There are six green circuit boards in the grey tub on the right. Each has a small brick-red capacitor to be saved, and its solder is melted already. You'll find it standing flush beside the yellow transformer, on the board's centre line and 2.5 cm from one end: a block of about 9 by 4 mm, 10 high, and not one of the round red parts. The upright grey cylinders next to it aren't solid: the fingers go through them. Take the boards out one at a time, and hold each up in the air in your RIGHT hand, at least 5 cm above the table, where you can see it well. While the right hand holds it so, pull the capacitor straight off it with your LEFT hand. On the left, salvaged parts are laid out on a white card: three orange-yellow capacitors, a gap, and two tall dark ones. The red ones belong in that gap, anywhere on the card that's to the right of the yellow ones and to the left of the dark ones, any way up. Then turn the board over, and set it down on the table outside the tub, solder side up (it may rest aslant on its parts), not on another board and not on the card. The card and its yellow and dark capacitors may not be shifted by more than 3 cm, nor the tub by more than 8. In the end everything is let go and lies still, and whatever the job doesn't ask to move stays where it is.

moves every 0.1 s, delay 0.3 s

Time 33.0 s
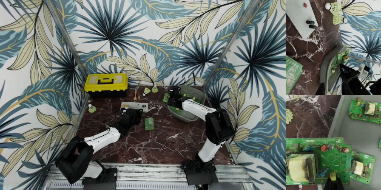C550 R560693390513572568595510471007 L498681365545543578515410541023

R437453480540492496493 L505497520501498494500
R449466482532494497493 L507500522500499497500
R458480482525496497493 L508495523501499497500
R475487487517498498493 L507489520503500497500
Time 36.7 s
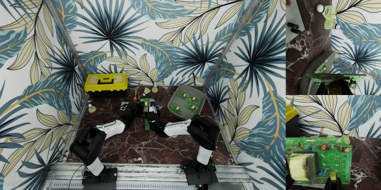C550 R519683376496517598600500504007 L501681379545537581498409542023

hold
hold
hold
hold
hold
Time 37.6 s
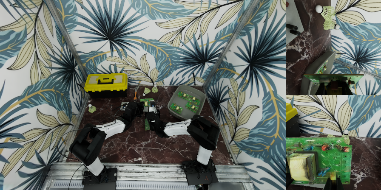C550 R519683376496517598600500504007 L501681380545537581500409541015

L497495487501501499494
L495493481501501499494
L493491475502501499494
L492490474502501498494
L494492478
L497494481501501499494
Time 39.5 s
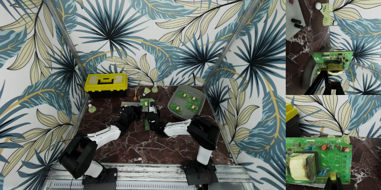C550 R518684376496517598600500504007 L498677371547534581499408539007

hold
R502499500500499499493 L496518498496508510494
R504498500499498499493 L493535495492516521494
R511494501 L479550505488521533494
R516491500498496500493 L465558518486523541494
R517490501497493502493 L461562535484524546494
R515492500495490505493 L461568539481525550494
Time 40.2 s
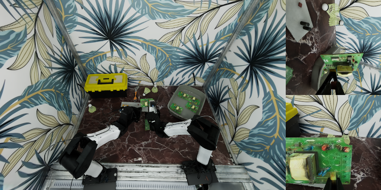C550 R519683376496517598600500504007 L496682370548543577511410543007

R508494499493485509493 L471566545480526549494
R503497498491481513493 L476562547481525546494
R493499496490477518493 L484554547486521537494
R485502494488474521493 L488548544490516530494
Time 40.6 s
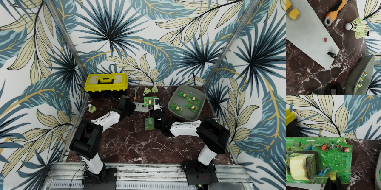C550 R525679377494517598600503506007 L484695382537567565548427549007

R478504492487470524493 L490539527492510520494
R475503490486468527493 L491531515494506513494
R476501489486466529493 L491522502495504508494
R475495488487466531493 L492516500496502505494
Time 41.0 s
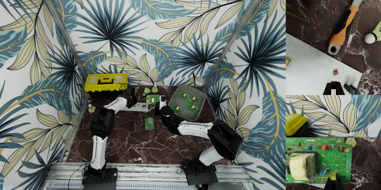C550 R528676379473521594595521522007 L482711403519584550580457541006

R476490488488465532493 L493513501497501503494
R477490489489465531493 L494512502498501503494
R480496490488467529493 L494512501498501503514
R481498490489468527493 L494513501497501503512
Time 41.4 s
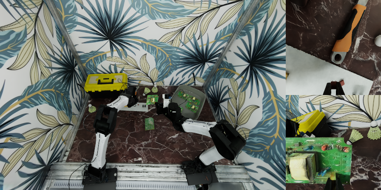C550 R526678380446522581578548539007 L481715405516587547585464539006

R483495491490471526493 L496508493494500500509
R485490493493473524493 L498502486491499498500
R487489496495477520493 L507483475486498488500
R489491498496480517493 L516462468482496479500
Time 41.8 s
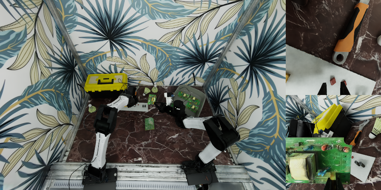C550 R523682381424514563552572546007 L480716404515587546585465539018

R491496498497485512493 L528433468481493467540
R494501498498489508493 L537408470482490458540
R495500497499492505493 L544400474482489450540
R496498497500494503493 L546405475479489447534
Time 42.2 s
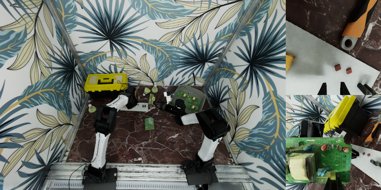C550 R520682383413503549529584546007 L482714397522592534581464546027

R497497498501496502493 L545418475477491447524
R497499498501496501493 L544426476476492448508
R498500499501496501493 L538435475479494453500
R498500499500496501493 L533442475482495458500
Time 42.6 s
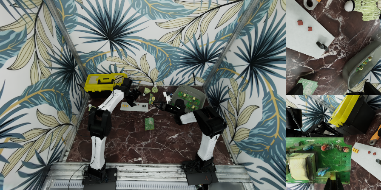C550 R519683382411500545523586546007 L494688392556578526554441560086

R498501499 L524457477487498470500
R499502499 L517469480491500479500
R499502499 L511476487495502487500
L509481491498502491500
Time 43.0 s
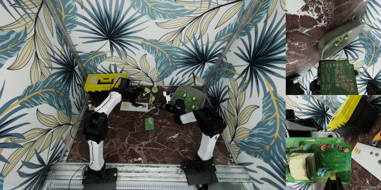C550 R519682382410499543522585547007 L504674385581555519522441578090

L507483494500503493500
L505485494501503494500
L505486493501503495500
L504487493501503496500
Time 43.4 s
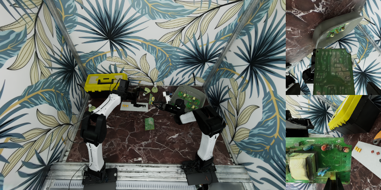C550 R519683382409499542520586547007 L506670382586548517514445582090

L503488494501502496500
L502491496501502497500
L502496498
hold
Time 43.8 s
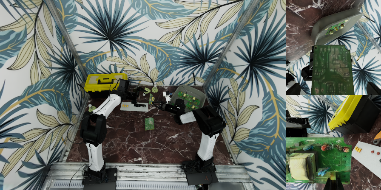C550 R518682382409499542520586547007 L507668381588545516514444582090

hold
L500502501
L499502501
L499502501
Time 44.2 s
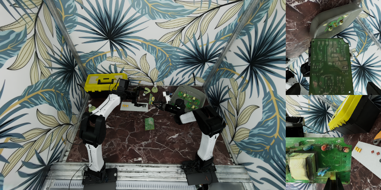C550 R519682382409499542520586547007 L508666380589543515513443581090

L499502501
L500502501
L500502501
L499502501
L500502501
L505504501
L510505500498501500500
L520508500497503500500
L527512502497504499500
L526513504497504500500
L522513505497503500500
L512508506
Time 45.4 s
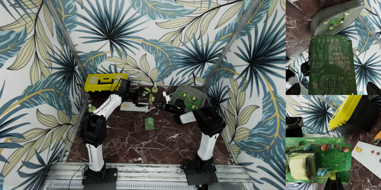C550 R519682382409499542520586547007 L511666379589543513515444581090

L506505505
L502504505
L502504505
L502505505
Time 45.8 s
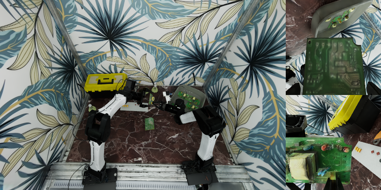C550 R519682382409499542520586547007 L517669379590543509518445582090

L502505505
L501505503
L501504502
hold
hold
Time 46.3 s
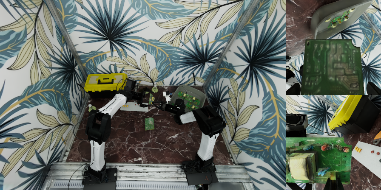C550 R519682382409499542520586547007 L518669380590543509518446582090

hold
L500500501501500500460
L500500500501500500460
L500500500501500500460
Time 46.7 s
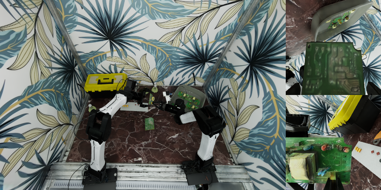C550 R519682382409499542520586547007 L518670380590543508518446582090

L500500500501500500460
L500500500501500500460
R500500498501499500517
R501499496501498500517
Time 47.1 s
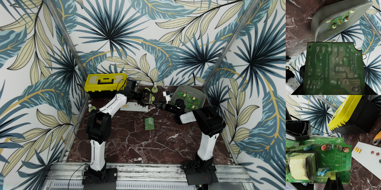C550 R519682382409499542521586547007 L518670380590543508518446582072

R508502492500498499514 L495506498502502503490
R514504489 L489512496503503505490
R527516487493500494500 L476524494509504515490
R536523485489501490500 L466533493515505524490
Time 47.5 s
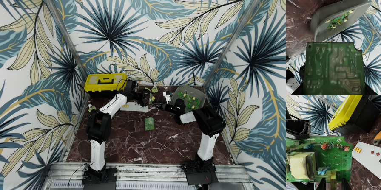C550 R519682382409499542520586547023 L518670380590543509518445582072

R547526488484505485500 L456540493524506536490
R554530491480508481500 L449541493532507544490
R559533493475511477500 L447538485538508551490
R563535494472512473500 L447530479542509556490
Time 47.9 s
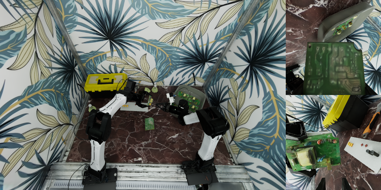C550 R528687381411507545527588540023 L514677380584553510529440574072

R569531501471515470500 L452523475545510558490
R576527504470517468500 L458518477546511557490
R583528504468519466500 L462520479544510553490
R586529502466521465500 L464521482542508549490
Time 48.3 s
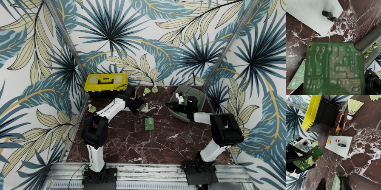C550 R549691383422532554549585519023 L499693374553581527563442551072

R587532501464521465500 L469525483535507540490
R587536499462522465500 L474527482528506533490
R584534498463521467500 L480521489519504522490
R580529498465520469500 L485515494513502514490
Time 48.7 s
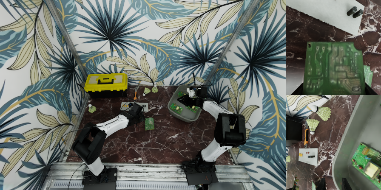C550 R576690393451564559573567488023 L490707359517585550593469520072

R572527498469518473500 L489506503509499508490
R566526499472517475500 L489505503505498506490
R554528499477514480500 L491502503504499505520
R544528501481512484500 L491500501503499505520
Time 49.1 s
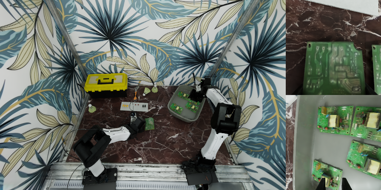C550 R602694401487588546583535456023 L486717352505579561599488508072

R529527497486509490500 L490502499502499505517
R519524496490507494500 L488504497500499506500
R509520488491504497500 L484502491497499508500
R505516487493503498500 L480499485494498510500
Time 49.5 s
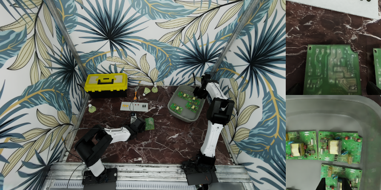C550 R618700408509594533581512442023 L486717354504577564599488508090

R503512487494503499500 L481484484495498510500
R502511487494503499500 L485466486497498508500
R502510487494503499500 L493452495503498503500
R502510487494502499500 L497450501505498500500
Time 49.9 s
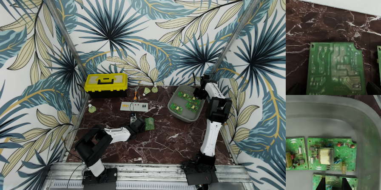C550 R621704408513595529580507440023 L484718352502579562599491508090

R501510487494502500500 L493469499503498501500
R501510488494502500500 L490486497500498503500
R501508489495502500500 L489495496499497505500
R501507491496502500500 L490496496499497504500
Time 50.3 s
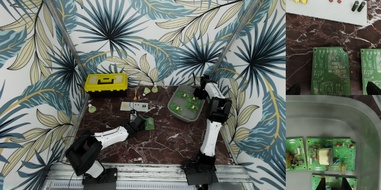C550 R621704408514595528579506440023 L486705352504576564599489507090

R500506493496501500500 L491495498500497504500
R500502496 L491495499501498503500
L493495499501498503500
L495495500
